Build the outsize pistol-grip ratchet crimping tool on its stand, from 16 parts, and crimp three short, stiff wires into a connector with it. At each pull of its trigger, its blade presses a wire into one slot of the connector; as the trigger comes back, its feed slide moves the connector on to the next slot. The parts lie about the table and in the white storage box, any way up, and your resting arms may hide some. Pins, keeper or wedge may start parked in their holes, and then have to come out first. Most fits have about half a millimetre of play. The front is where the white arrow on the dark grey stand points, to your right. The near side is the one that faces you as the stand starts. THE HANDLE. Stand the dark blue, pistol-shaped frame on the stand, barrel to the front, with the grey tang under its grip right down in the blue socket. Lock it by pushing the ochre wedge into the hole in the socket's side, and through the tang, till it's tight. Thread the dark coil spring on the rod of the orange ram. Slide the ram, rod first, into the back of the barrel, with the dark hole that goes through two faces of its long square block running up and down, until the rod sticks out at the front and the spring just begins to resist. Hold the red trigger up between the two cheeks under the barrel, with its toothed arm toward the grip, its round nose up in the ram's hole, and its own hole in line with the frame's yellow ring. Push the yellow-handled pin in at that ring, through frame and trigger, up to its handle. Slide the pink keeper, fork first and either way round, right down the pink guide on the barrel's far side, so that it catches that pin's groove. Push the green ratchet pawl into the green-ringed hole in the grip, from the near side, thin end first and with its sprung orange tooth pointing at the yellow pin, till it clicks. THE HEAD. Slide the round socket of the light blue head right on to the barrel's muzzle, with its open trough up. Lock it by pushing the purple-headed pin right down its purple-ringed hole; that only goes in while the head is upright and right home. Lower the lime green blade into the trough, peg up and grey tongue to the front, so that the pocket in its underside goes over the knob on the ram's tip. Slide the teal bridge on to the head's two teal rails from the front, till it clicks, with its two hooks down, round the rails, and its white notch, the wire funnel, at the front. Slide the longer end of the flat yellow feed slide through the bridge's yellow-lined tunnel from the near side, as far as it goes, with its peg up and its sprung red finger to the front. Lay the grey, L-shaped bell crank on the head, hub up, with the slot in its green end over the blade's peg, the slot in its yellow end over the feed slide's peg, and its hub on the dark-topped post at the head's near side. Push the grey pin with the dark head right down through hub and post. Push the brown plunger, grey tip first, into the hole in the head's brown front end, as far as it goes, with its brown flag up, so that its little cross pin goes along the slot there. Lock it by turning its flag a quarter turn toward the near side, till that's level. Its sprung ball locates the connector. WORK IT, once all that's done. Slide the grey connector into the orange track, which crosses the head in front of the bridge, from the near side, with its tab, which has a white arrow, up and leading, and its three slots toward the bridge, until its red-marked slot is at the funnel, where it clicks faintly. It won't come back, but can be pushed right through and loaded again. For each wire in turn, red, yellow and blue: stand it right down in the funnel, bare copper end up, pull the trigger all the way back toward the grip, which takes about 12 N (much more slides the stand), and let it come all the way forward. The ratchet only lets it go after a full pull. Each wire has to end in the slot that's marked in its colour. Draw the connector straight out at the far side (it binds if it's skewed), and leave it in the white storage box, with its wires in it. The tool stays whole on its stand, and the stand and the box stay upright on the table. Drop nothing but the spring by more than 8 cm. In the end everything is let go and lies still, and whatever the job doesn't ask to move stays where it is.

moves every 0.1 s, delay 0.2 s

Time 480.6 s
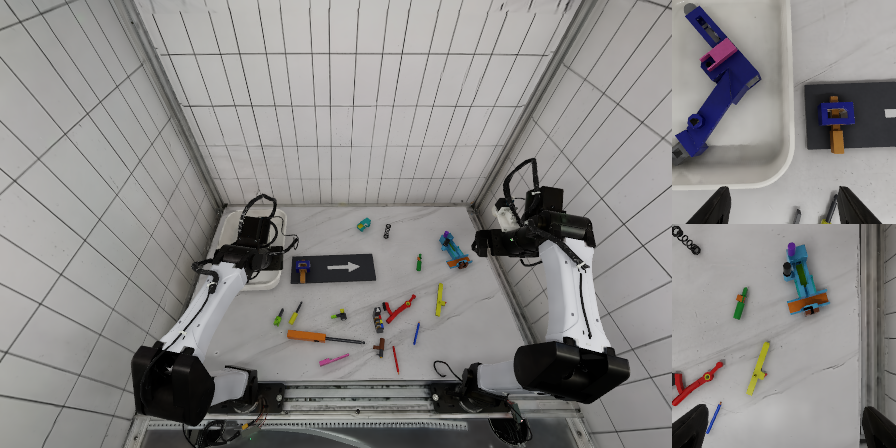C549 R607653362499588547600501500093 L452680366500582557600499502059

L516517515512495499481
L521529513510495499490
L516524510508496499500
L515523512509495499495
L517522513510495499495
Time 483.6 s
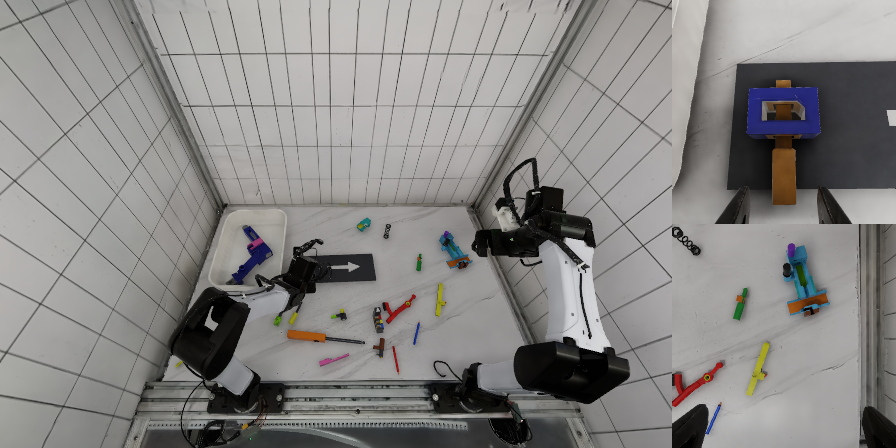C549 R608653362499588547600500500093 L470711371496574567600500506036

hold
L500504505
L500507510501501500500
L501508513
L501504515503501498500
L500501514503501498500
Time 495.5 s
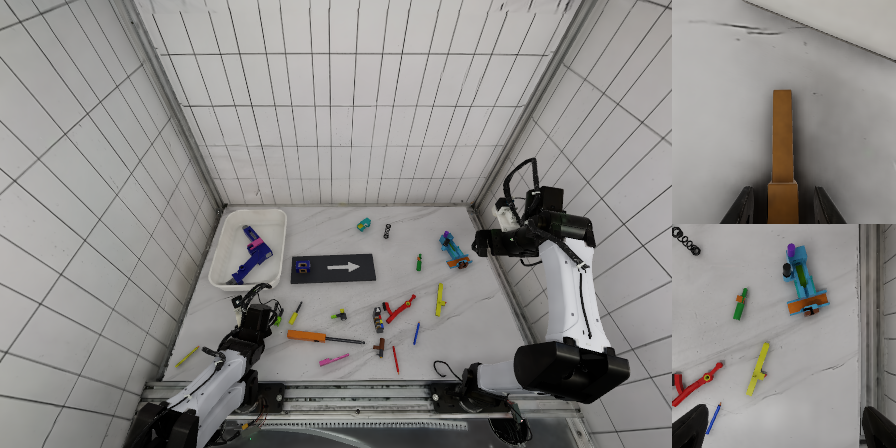C549 R608653362499588547600500500093 L430721334466574559586499551032

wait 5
L501491490496499501500
L502482481493499502500
L505460494496498501500
L505444509498497500500
L503442527496495499500
L502448537493494499500
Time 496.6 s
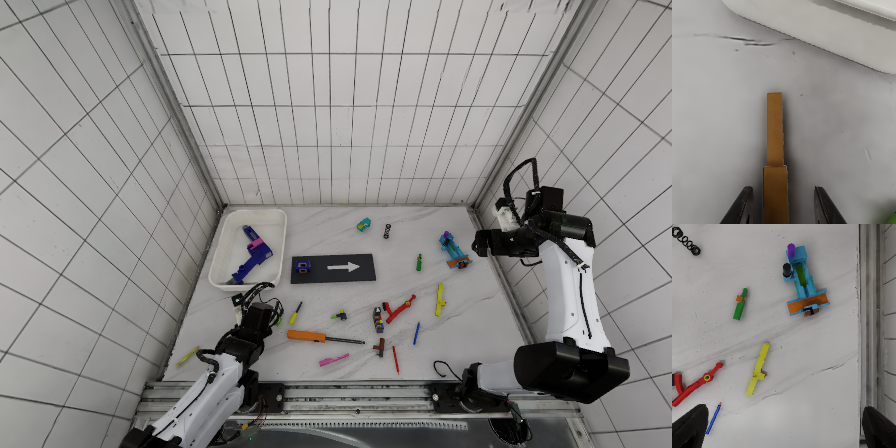C549 R608653362499588547600500500093 L434707336468573560587497549032

L500463539492494499506
L501473538494496498506
L501479534496497497500
L501483525498498497500
L501485528498498497505
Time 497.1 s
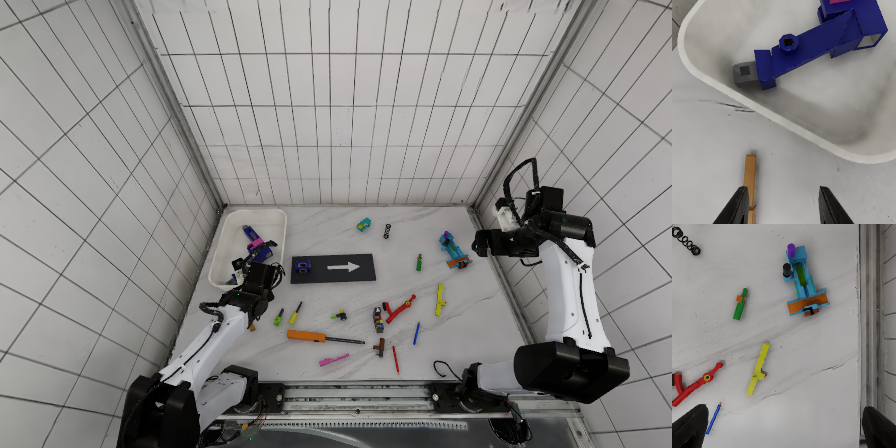C549 R608653362499588547600500500093 L434694352464577552584501555038

L500487532497498497505
L499486540496498497500
L500488532497498497500
L499491531497499497506
L497495532497499497506
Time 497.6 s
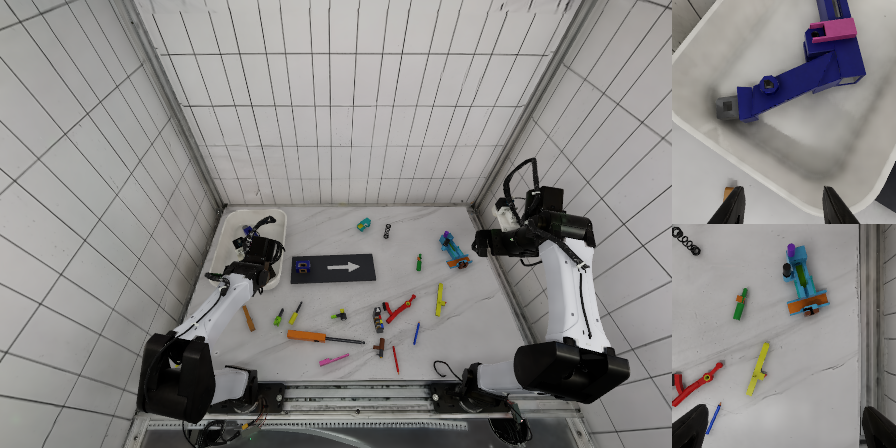C549 R608653362499588547600500500093 L433690365465579550582500558042

L495496540496498497500
L497497531497499498500
L497499531497499498506
L495502533497499498506
L492504542497498497500
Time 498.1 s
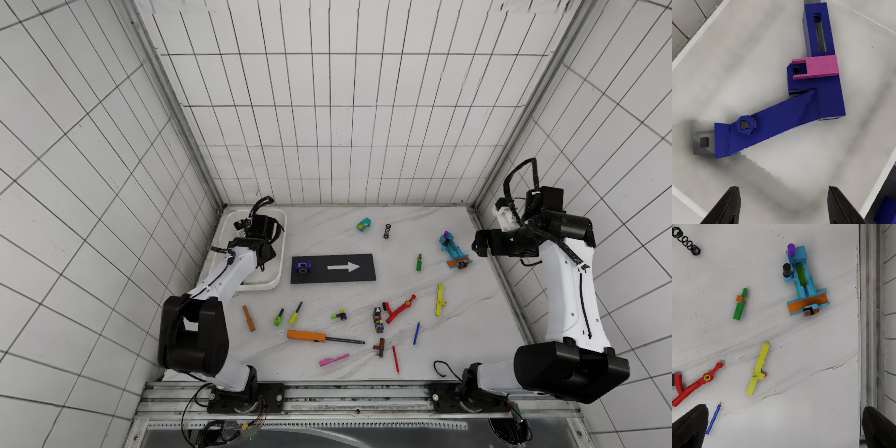C549 R608653362499588547600500500093 L432689378465581547580500560051

L493505531497499497500
L493507529497499497500
L492509531496499497500
L489512540497498497500
L491512529496499498500
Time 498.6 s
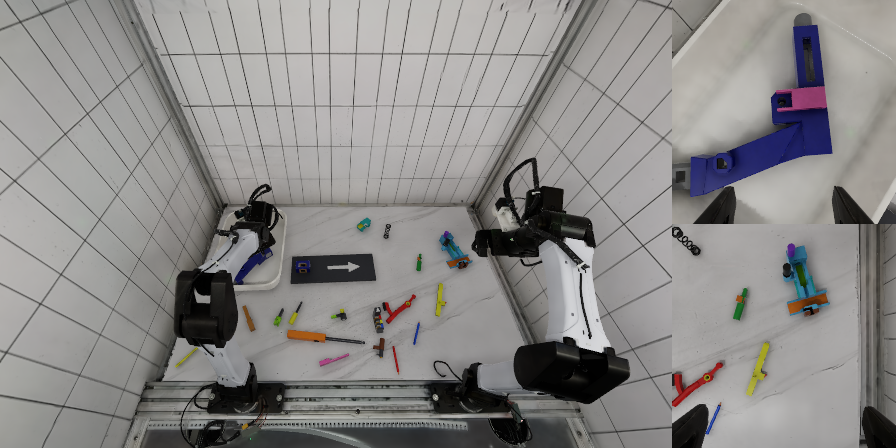C549 R608653362499588547600500500093 L429691392466583545578499562053

L490516525496499498500
L490517527496499497500
L487519533497499497500
L489518526497499497500
L490518519496499497500
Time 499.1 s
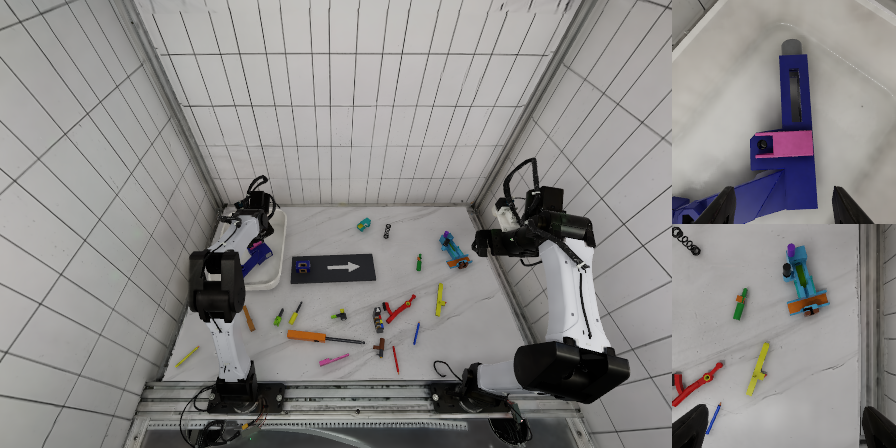C549 R608653362499588547600500500093 L424696406466584542576498565053

L492515516497500498500
L492514516498500498500
L492515513497499498500
L493514512498499498500
L495511510
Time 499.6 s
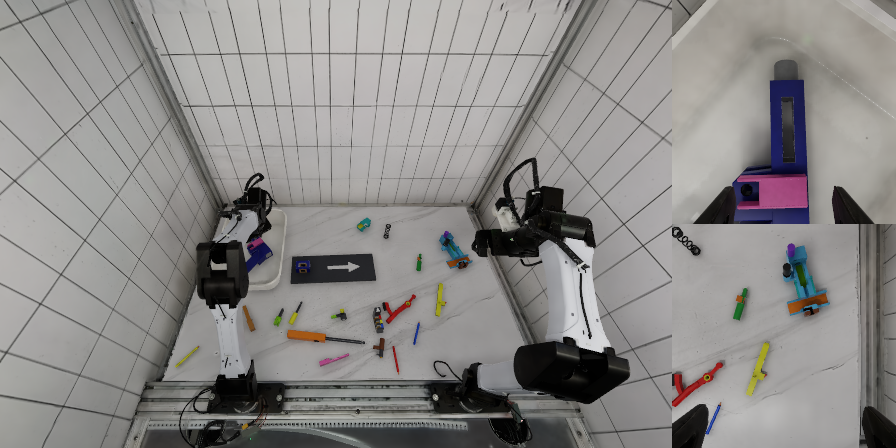C549 R608653362499588547600500500093 L420702413466585540575499566053

L496510507
L496509508
L495509509
L495510509
L496509507
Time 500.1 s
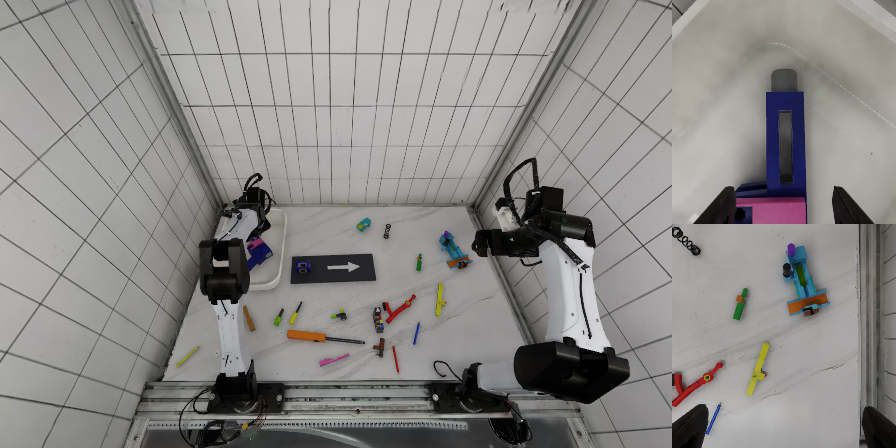C549 R608653362499588547600500500093 L419705416467586540575498567053

L497507505
L498505504
L499504504
L499505504
L499505503
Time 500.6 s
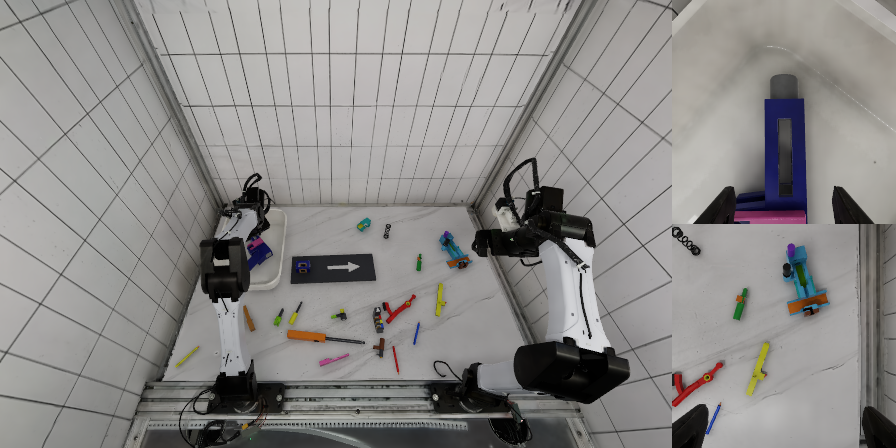C549 R608653362499588547600500500093 L418706417467586540575498567053

L499505501
L499504499
hold
hold
hold
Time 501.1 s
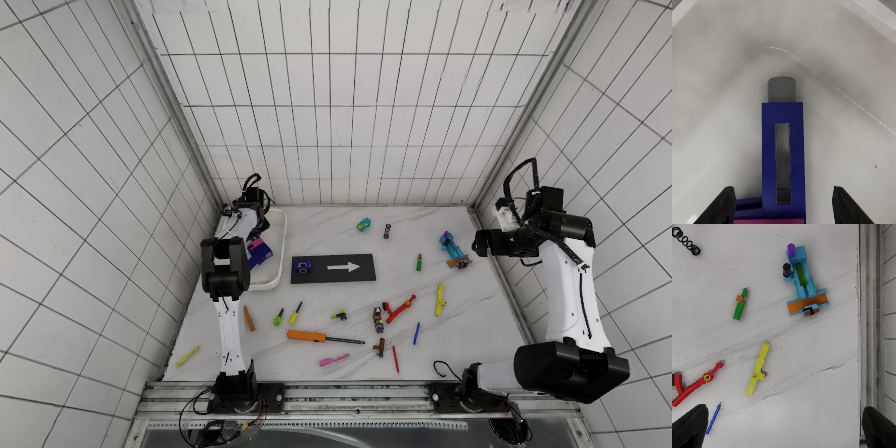C549 R608653362499588547600500500093 L417707417468586539575498567053

hold
L499510503
L497520507501499500500
L496527506500499500500
L496527505
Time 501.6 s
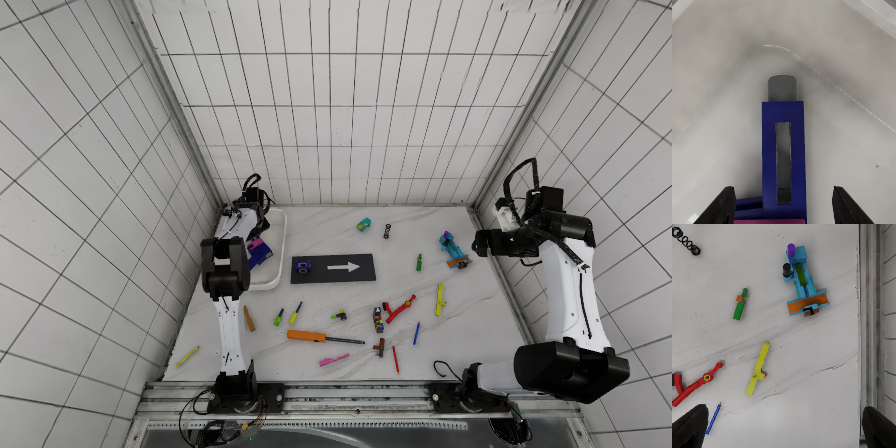C549 R608653362499588547600500500093 L417709418468587538575499567053

L497518503
L498510502
L499506501
L500505500
L500506499
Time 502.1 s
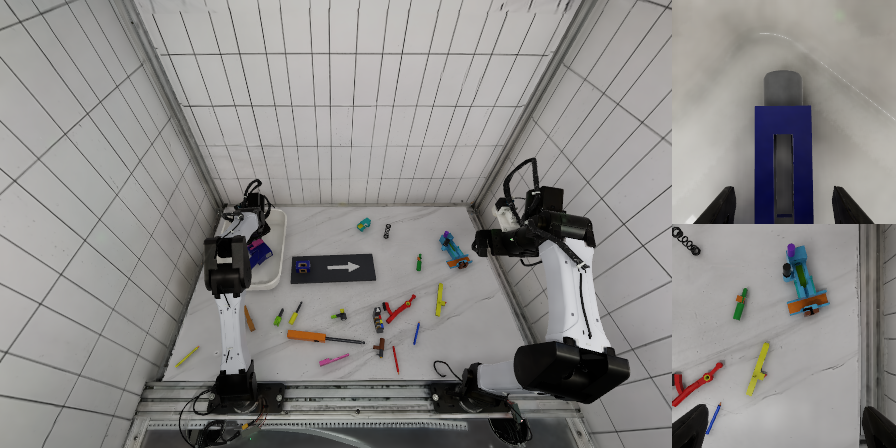C549 R608653362499588547600500500093 L416715419467587538574498567053

L500506498499500500460
L500507498499500500460
L500506498499500500466
L500506498499500500470
L500506498499500500469
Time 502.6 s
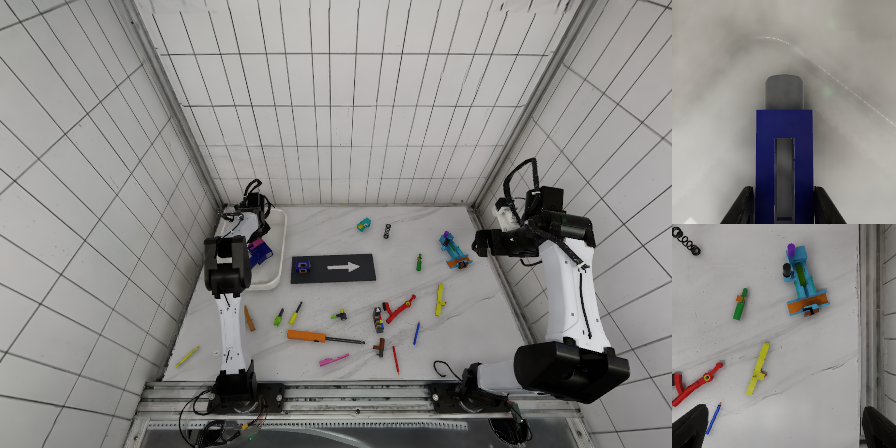C549 R608653362499588547600500500093 L416715419468586538574498567032

L500506498499500500469
L500491498
L500476497
L500476497
L500477498
L499478500
L499478502
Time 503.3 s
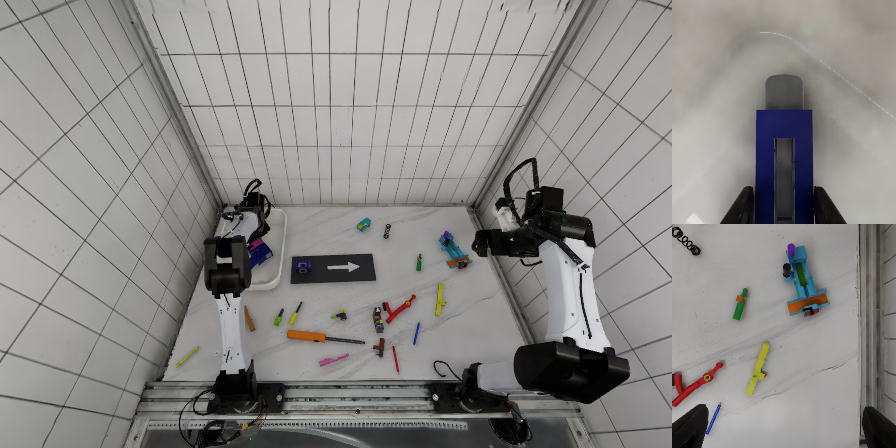C549 R608653362499588547600500500093 L416715418468588536574500567032

L499478503
L499478503
L499479504503500500490
L499483504503500501490
L499486503503500501490
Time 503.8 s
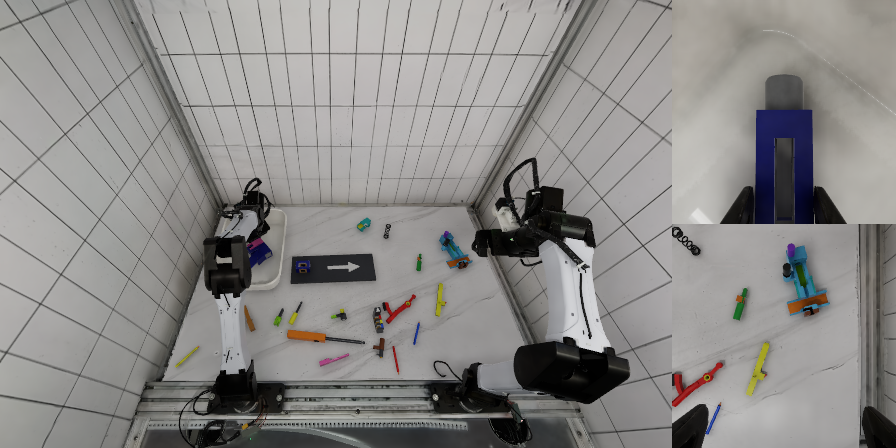C549 R608653362499588547600500500093 L416712418468588535574500567032

L499488502
L499488502503500501490
L499489502
L499490502
L499492502
L499496501
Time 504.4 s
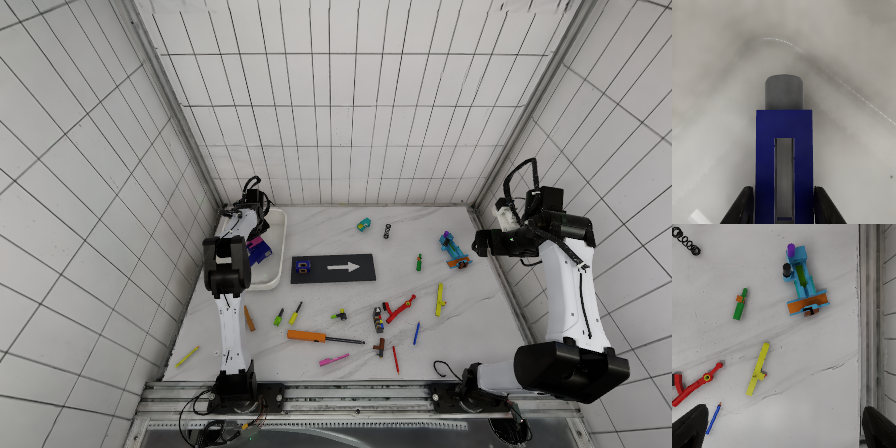C549 R608653362499588547600500500093 L416710418468587537574499567032

hold
L499502501
L499502501
L499502500
L500502500
L500502500
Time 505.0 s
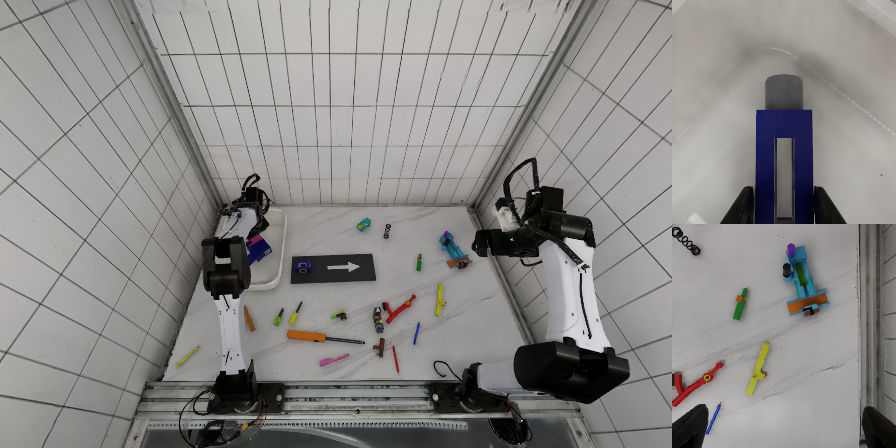C549 R608653362499588547600500500093 L416709419468587538575498567032

L500503499
L500503499
L500503499
R494498503506494497500 L510494498499506494490
R489495506513489495500 L520486497500513488490
R484493505518486493500 L531476496501518484490
R480489505521483492500 L539467494502521481490
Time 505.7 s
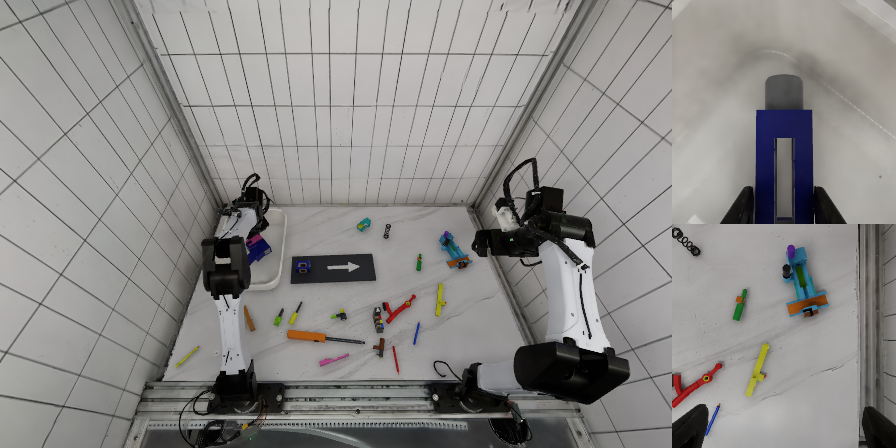C549 R608654362500587549600499502093 L417708419471587539576497564032

R482488508519485494500 L534472494501517484490
R482489509518485495500 L537476491500518484490
R481492509518485495500 L540479489499519483490
R481494507516486495500 L538481489499517484490
R480491505517485495500 L541474488501518484490
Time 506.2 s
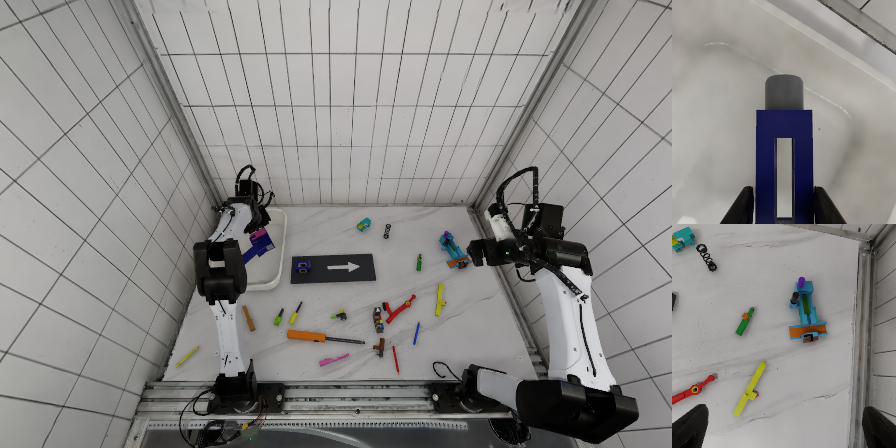C549 R602653361497575566598488518093 L428697418496589545586481547032

R480489505519484495500 L544469487502518483490
R480491505517485495500 L544470487502518484490
R479491504518485495500 L546471484502519483490
R478489505518484495500 L549472481502520483490
R479491503517485495500 L550474480501519483490
